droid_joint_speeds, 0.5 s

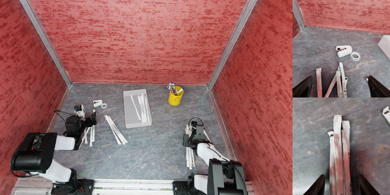R joints -4 72 22 -10 1 2, 262 -329 19, 50 -7 -86, -12 -99 1, 51. L joints 2 90 20 51 0 -5, 386 311 96, 94 2 -34, 4 -100 8, 89. Camera -121 -55 894, 63 0 -78, 1 -100 1

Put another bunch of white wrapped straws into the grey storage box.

[0.02, 0.01, 0.01, 0.00, 0.02, 0.03, 0.50, 0.00, 0.00, 0.00, 0.00, 0.00, 0.00, 0.00]
